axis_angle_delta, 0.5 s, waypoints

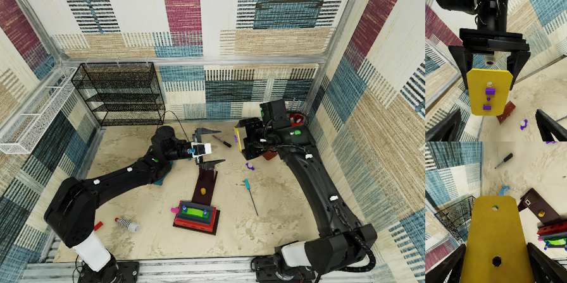R 343 -165 322, 57 45 -69, -70 -18 -69, 80. L 324 -92 310, 13 -99 -2, -77 -9 -64, 93. Camera -122 -65 881, 63 0 -77, -3 -100 -2

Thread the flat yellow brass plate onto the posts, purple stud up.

right position: -2.6 2.3 2.4; rotation: 0.73 0.55 0.40 8.4; gripper: 3.9
left position: 0.8 0.0 0.8; rotation: -0.60 -0.49 0.63 3.0; gripper: 9.3
